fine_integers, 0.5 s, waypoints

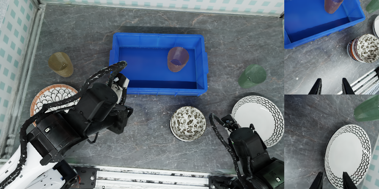R 183 -286 111, 59 -20 -78, 43 -74 51, 30. L 212 104 237, 42 -45 -79, -39 -87 30, 27. Camera 74 53 846, 29 1 -96, 7 -100 1
18252,-28561,11072,25078,8337,7367,2973,21219,10412,23681,26094,-4264,7152,2696

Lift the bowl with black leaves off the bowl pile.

16685,-25265,12491,29414,4400,6832,3004,21218,10413,23680,26095,-4260,7150,2768
